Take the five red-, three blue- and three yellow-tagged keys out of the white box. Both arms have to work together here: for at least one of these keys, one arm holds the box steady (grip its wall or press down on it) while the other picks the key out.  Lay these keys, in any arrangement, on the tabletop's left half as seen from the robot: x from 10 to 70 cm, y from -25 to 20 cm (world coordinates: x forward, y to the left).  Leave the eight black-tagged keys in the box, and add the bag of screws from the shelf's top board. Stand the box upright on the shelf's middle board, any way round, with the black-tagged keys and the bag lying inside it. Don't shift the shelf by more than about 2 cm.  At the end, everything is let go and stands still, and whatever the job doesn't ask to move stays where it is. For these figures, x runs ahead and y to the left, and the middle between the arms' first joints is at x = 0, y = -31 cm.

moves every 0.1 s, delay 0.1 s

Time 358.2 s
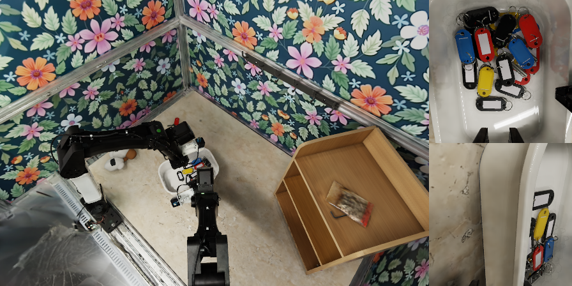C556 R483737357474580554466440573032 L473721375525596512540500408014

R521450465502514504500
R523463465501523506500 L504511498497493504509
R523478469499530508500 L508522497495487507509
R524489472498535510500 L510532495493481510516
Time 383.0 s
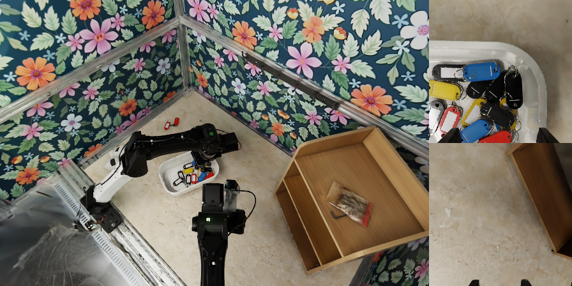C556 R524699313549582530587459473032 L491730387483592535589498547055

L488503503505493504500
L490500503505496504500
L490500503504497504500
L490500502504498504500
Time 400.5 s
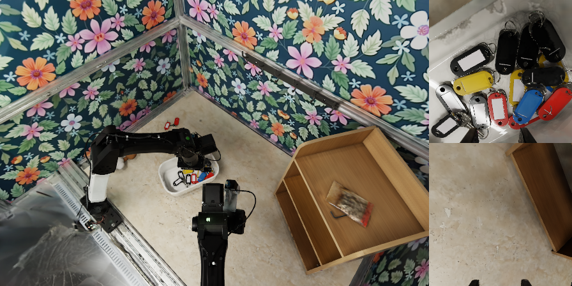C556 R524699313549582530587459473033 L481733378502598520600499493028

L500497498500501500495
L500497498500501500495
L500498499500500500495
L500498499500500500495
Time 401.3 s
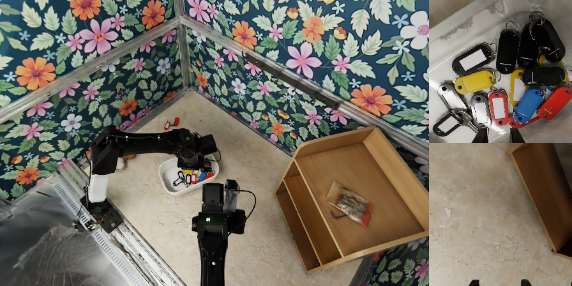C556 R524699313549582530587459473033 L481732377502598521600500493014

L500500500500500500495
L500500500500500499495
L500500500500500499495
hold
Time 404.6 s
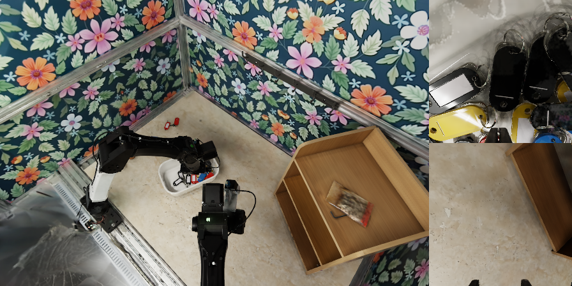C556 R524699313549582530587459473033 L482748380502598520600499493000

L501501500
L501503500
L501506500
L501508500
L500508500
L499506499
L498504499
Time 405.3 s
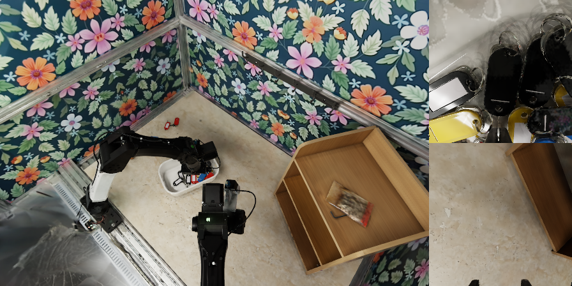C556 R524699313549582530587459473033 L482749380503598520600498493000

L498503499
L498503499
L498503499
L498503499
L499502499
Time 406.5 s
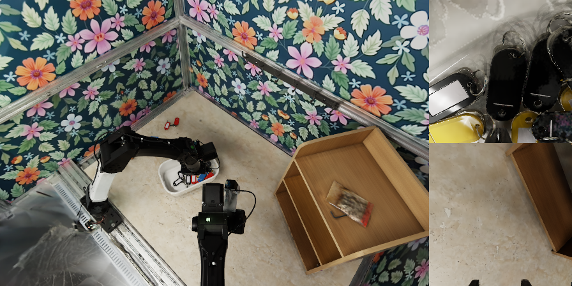C556 R524699313549582530587459473033 L482750381503598520600499493000

L486499511
L483499513
L482499512
L482499511
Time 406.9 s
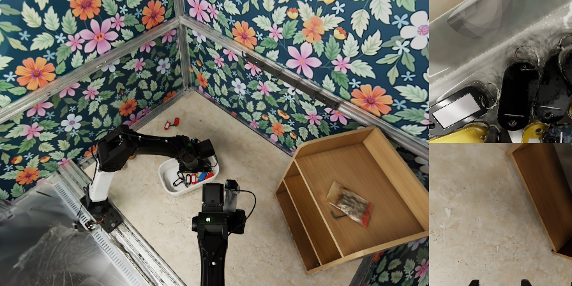C556 R524699313549582530587459473033 L480750383504598520600497493000

L485499508
L487499505
L489499503
L490499502
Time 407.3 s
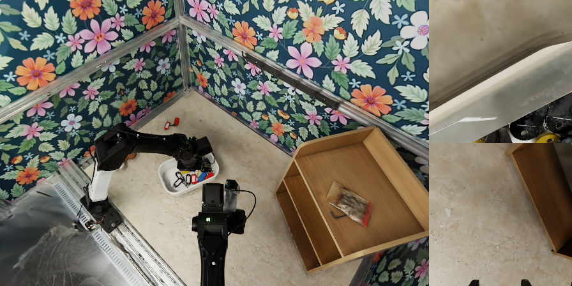C556 R524699313549582530587459473033 L478750385505598520600497492000

L490480497
L490461492
L490442487501504502506
L496424485503508499506
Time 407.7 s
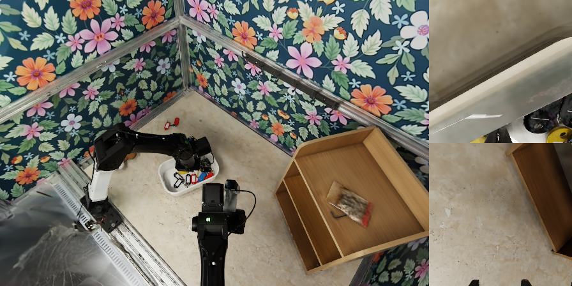C556 R524699313549582530587459473033 L475748384501598518600501492000

L497430487504522496511
L492446487505534497510
L485464488504544499514
L483476488504549500509
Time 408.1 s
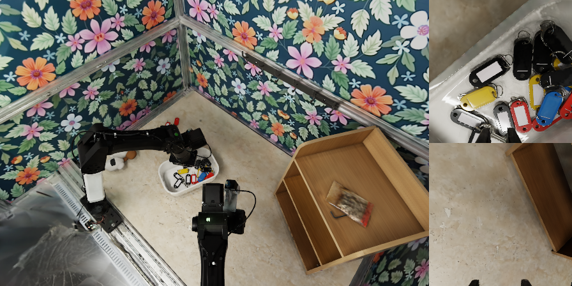C556 R524699313549582530587459473033 L473731381508598521596498473013

L487478488504552498514
L490475492504552496509
L495472493505553493514
L496472493505554493509
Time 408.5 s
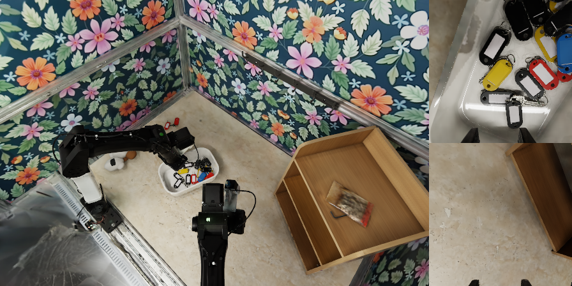C556 R524699313549582530587459473033 L466727377513598515573501432030

L501478494504540493505
L505483496503526494500
L507488496502514495500
L506490497501508495500
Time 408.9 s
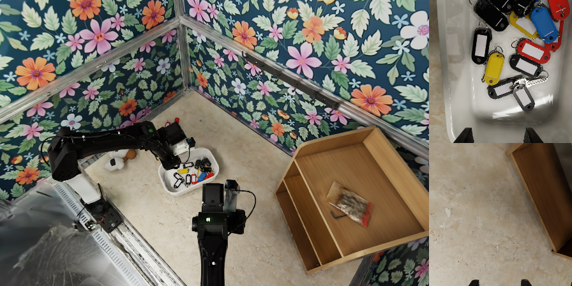C556 R524699313549582530587459473033 L464723375520597511545501411037

L506490498501504495500
L506489499501503495500
L506489500501501495500
L505491501501500496500
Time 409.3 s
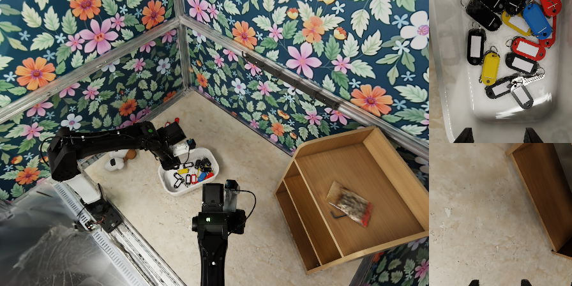C556 R524699313549582530587459473033 L464723375522597510540501408037

L505494501501500497500
L504496501
L503497501
L503498501
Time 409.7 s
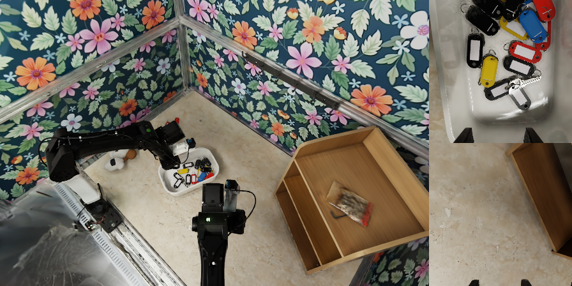C556 R524699313549582530587459473033 L464722375524596510540500408037

L502498501
L502498501
L502498501
L502498501
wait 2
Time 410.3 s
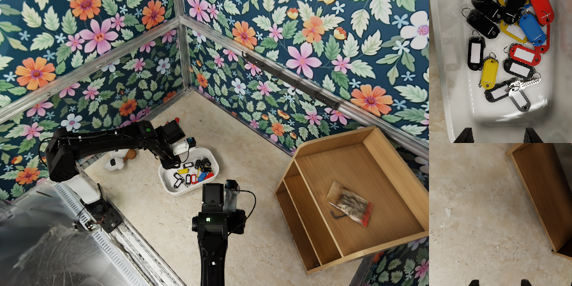C556 R524699313549582530587459473033 L465721375525596511540500408037

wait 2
L501524507499495509500
L503546515498491517500
L502544514498491517500
L496532509499493512500
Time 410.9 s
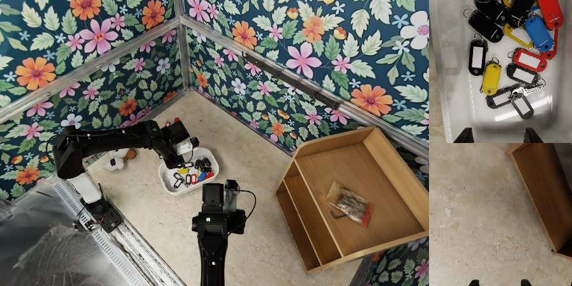C556 R524699313549582530587459473033 L467727377518598510543501410037

L493509504501496505500
L495500503502498502500
L496500502
L496500502
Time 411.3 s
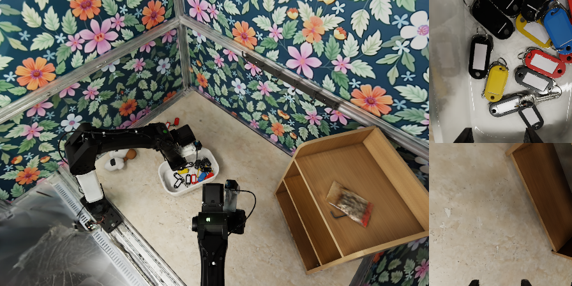C556 R524699313549582530587459473033 L467732378512599509546503411037

L496501501
L496500501
L497501500
L497501499
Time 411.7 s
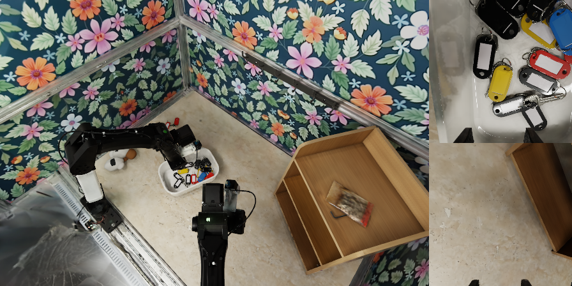C556 R524699313549582530587459473033 L466732379511599511547505412037

L498501498
L498501498
L498501499
L498501499
L498501499
L499501499
L499502499
L499502499
L499502499
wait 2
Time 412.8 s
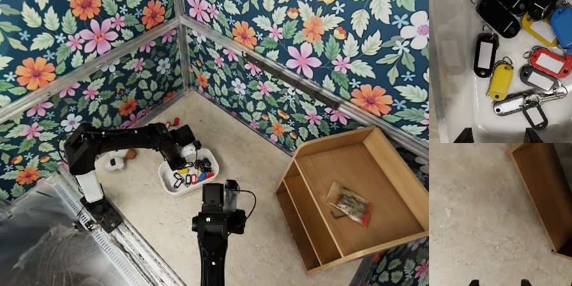C556 R524699313549582530587459473033 L466732379511599511547505412037

hold
L508500499499512498500
L516500498498523495500
L523500496498534493508
L529499496498540491508
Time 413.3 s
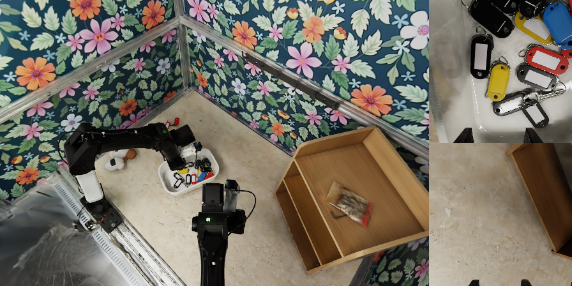C556 R524699313549582530587459473033 L467732378512599509537504407038

L532499498498542490509
L535500499498543490506
L536501500497544489508
L535501498497545489505
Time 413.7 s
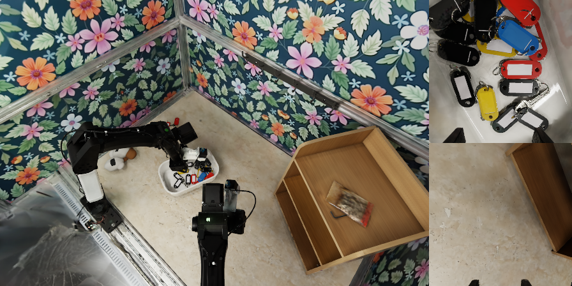C556 R524699313549582530587459473033 L473732377521598501500501400050

L534500497497545489507
L533500495497545489505
L523501495497533492500
L513502495496521495500
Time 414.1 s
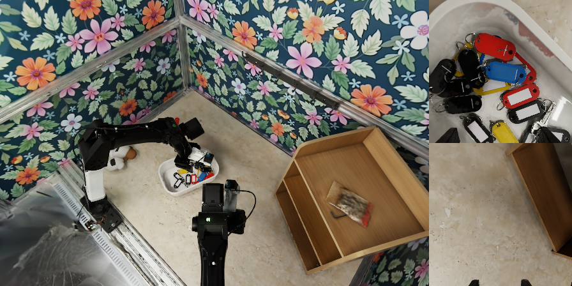C556 R524699313549582530587459473033 L483731377529595490461502408058

L505503495496511498500
L505503497496506498500
L505503499496504498500
L505503499496503499500
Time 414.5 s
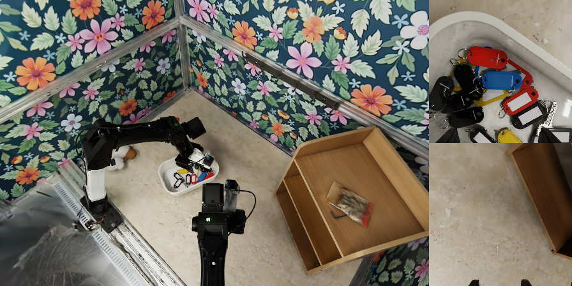C556 R524699313549582530587459473033 L484731376529595486450503413058

L504503500497502499500
L503502499
hold
hold
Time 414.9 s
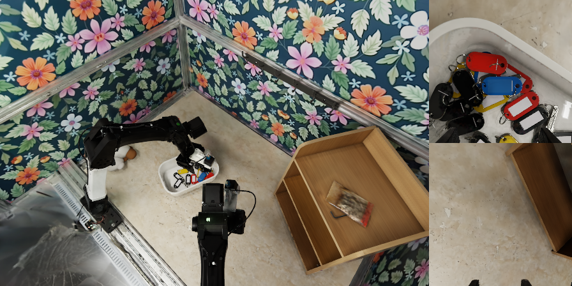C556 R524699313549582530587459473033 L485732375530594483448501415058

hold
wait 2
L503514498
L505525495
L505528494
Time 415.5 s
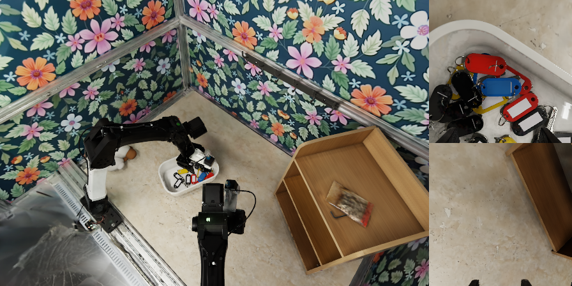C556 R524699313549582530587459473033 L485733375530594482448500415058

L506530493
L509525494
L509522493
L507520493
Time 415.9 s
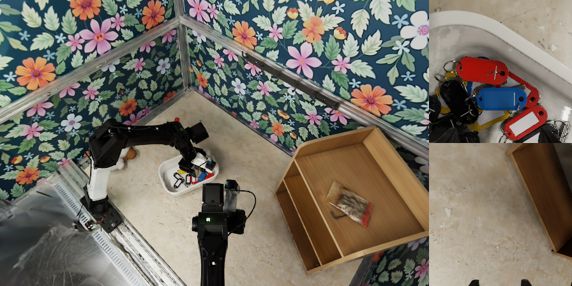C556 R524699313549582530587459473033 L486740375529594481448499415058

L505517494
L505515495
L503512495
L502512495
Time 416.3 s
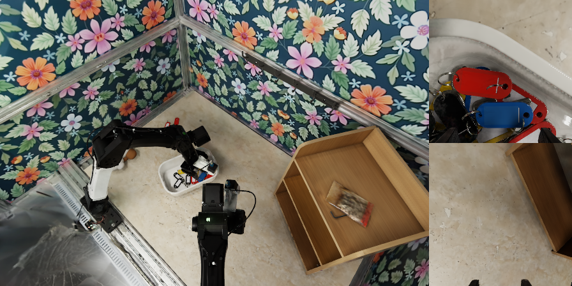C556 R524699313549582530587459473033 L488744374530594482448500415058

L501513494
L501514494
L501514493
L500512494
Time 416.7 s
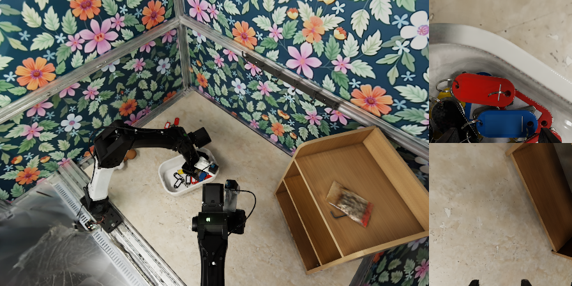C556 R524699313549582530587459473033 L489746374531593482448500415058

L499509495
L498507495
L498507495
L498507495
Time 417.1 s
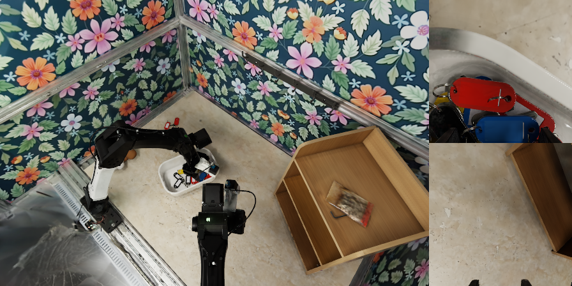C556 R524699313549582530587459473033 L490747374531593482448500415058

L498505496
L497505496
L496505497
L496505497
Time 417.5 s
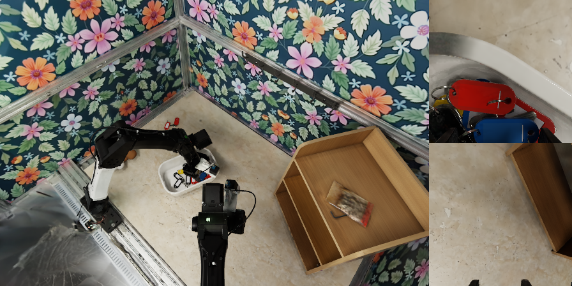C556 R524699313549582530587459473033 L490747373531593482449501414058

L496503497
L496501496
L496501496500500502495
L496501497500500502495
L496502497500500502495
L495502497500500502495
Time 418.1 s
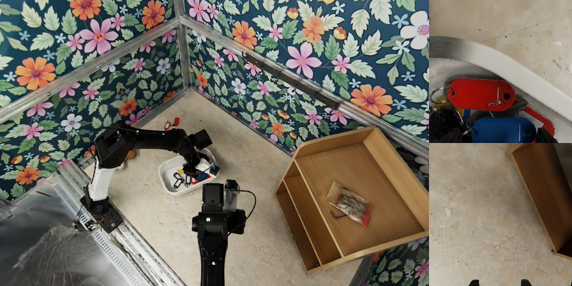C556 R524699313549582530587459473033 L490747373531593482449501414053

L495502497500500502495
L495502498500500502495
L495501498500500502495
L495501499500500502495
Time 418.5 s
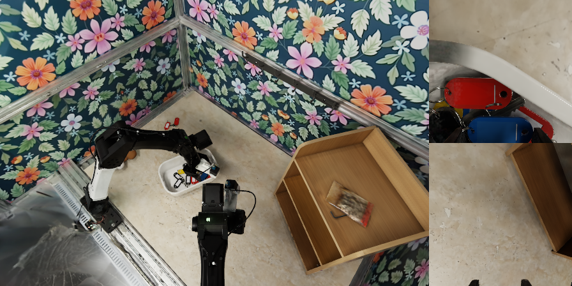C556 R524699313549582530587459473033 L490747373531593482448501414047

L495501499500500502495
L495501500501500502495
L496501500501500502495
L496501500501500502495
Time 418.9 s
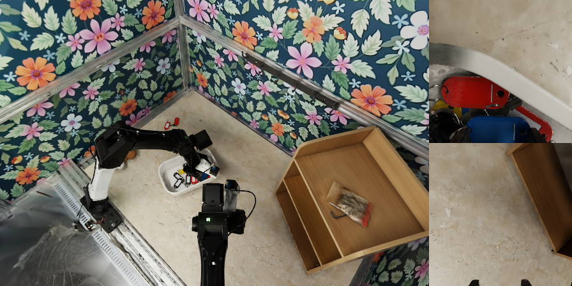C556 R524699313549582530587459473033 L490747372531593482448501414041

L496501501501500502495
L496501501501499502495
L496501501501499502495
L496501501501499502495
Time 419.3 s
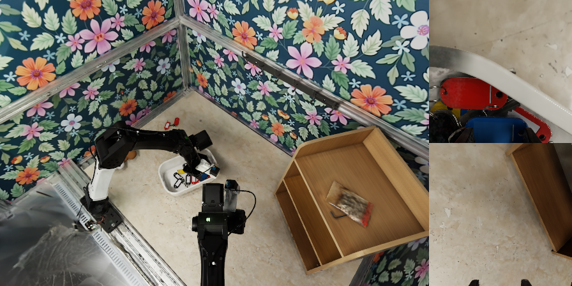C556 R524699313549582530587459473033 L490747372531593482448501414034

L496501501501500502495
L496501501501500501495
L496501501501500501495
L496501501500500501495
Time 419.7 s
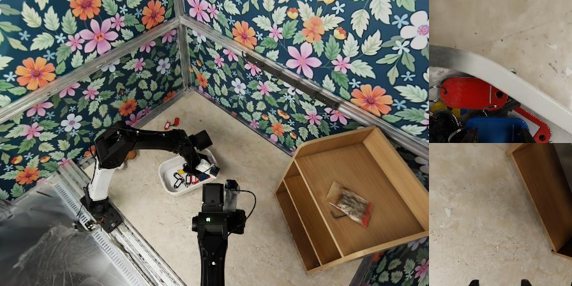C556 R524699313549582530587459473033 L490747372531593482448501414027

L497501501500500501495
L497501501500500501495
L497501501500500501495
L497501501500500501495
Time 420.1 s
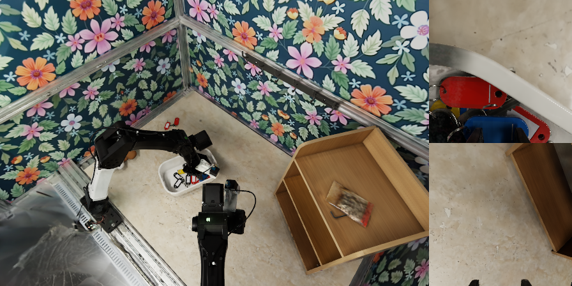C556 R524699313549582530587459473033 L490747372531593482448501414021

L497501501500500501495
L497501501500500501495
L498501501500500501495
L497501500
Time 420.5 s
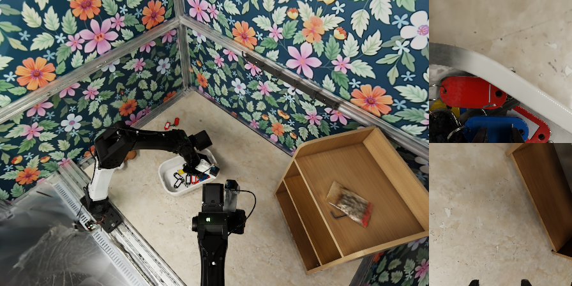C556 R524699313549582530587459473033 L490747372531593482449501414014

L498501500
L498501500
L498501500
L497501500
L498501500
L498501500
L496489501
L495478501
L492462503
L494446505
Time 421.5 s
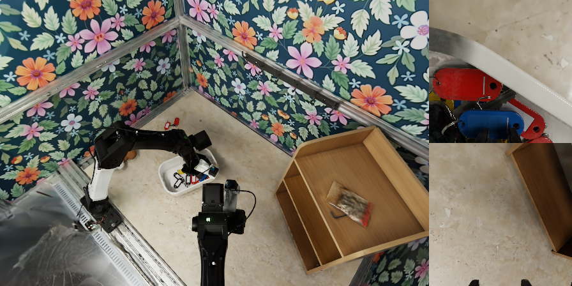C556 R524699313549582530587459473033 L487747372526595482449498414012

L494431516502501495500
L489424525504500493500
L476431533505500496500
L465442537505501499500
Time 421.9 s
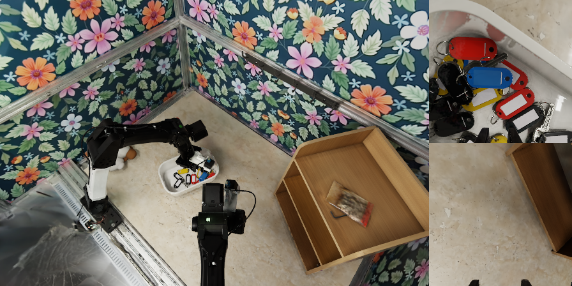C556 R524699313549582530587459473033 L481733376523596483450497414012

L475459526503502499500
L489471513502503497500
L502479502502504495500
L510480500502504493500
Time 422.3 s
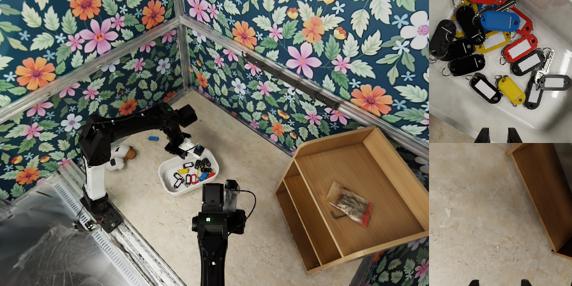C556 R524699313549582530587459473033 L471726384518597485451495413012

L513480502503503492500
L514479503503502491500
L514481502503502492500
L511486501501501493500
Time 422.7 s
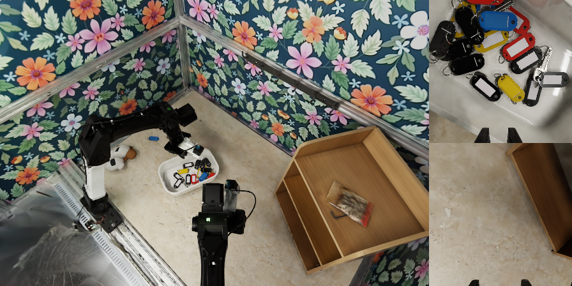C556 R524699313549582530587459473033 L471724384519597486450497414012

L508492500500501495500
L505498499
L503501500
L502501501
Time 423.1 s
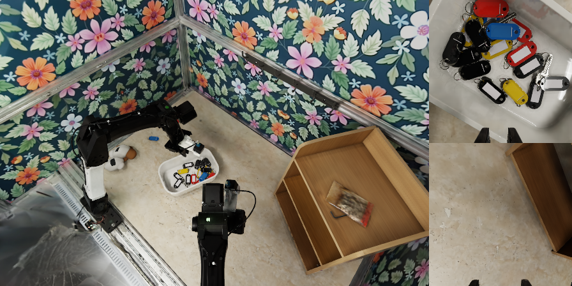C556 R524699313549582530587459473033 L473721384523596486448500414012

L501501501
hold
hold
hold
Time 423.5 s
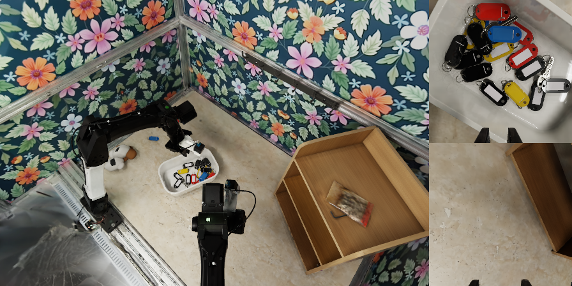C556 R524699313549582530587459473033 L474721384524596486448501414012

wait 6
L497513487498487495523
L495524473496474490523
L493531462494463485537
L504526464496457479525
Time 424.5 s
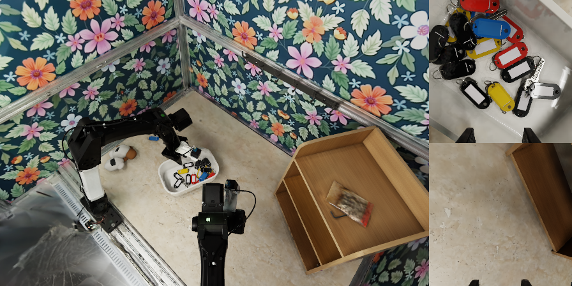C556 R524699313549582530587459473033 L468728377526595486459498409040

L516511484499466481513
L522500502500477485500
L524492514501486489500
L515496511501492493500
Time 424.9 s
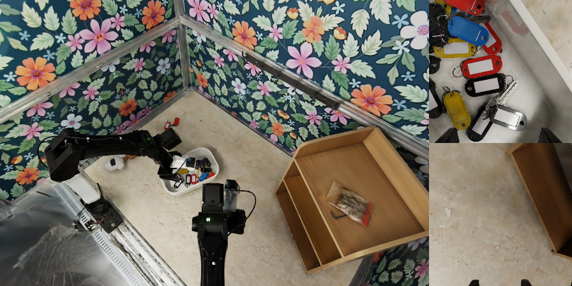C556 R524699313549582530587459473033 L468733368541591492485499401058

L508499507501495497500
L505500505500496498500
L502501504
L501502503
